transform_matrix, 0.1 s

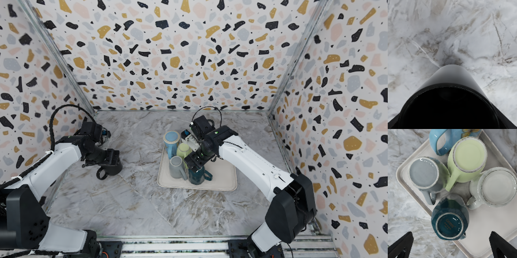R 302 -86 161, 23 24 -94, 71 -71 -1, 94. L 328 310 103, 29 1 -96, 1 -100 -1, 80. Camera -59 -55 792, 64 -2 -77, -1 -100 2
right matrix: 0.669 0.708 0.226 0.302 0.667 -0.706 0.240 -0.086 0.330 -0.010 -0.944 0.161; gripper: 0.094
left matrix: 0.957 0.008 0.290 0.328 0.006 -1.000 0.011 0.310 0.291 -0.008 -0.957 0.103; gripper: 0.080

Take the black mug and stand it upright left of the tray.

right matrix: 0.675 0.706 0.214 0.299 0.669 -0.708 0.226 -0.089 0.311 -0.009 -0.950 0.158; gripper: 0.095
left matrix: 0.956 0.008 0.292 0.328 0.010 -1.000 -0.004 0.308 0.292 0.007 -0.956 0.103; gripper: 0.038
